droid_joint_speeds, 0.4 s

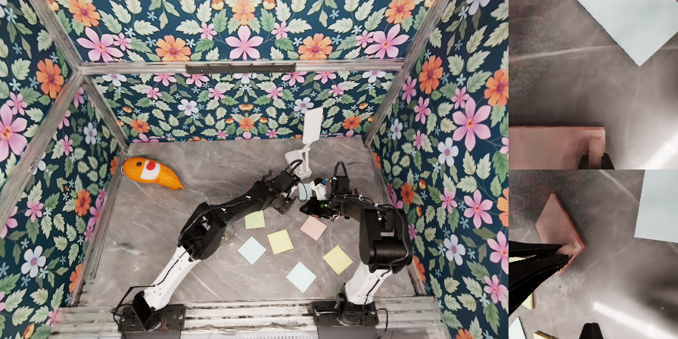R joints -2 103 51 -17 -40 8, 354 -211 43, 30 63 -72, 7 -76 -64, 0. L joints -49 145 120 -38 -1 -4, 395 -143 23, 33 -33 -89, -71 -70 0, 8. Camera -111 -15 988, 57 -1 -82, -2 -100 0

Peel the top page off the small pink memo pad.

[0.00, 0.00, 0.00, 0.00, 0.00, 0.00, 1.00, 0.08, -0.03, 0.11, -0.14, 0.03, 0.09, 1.00]
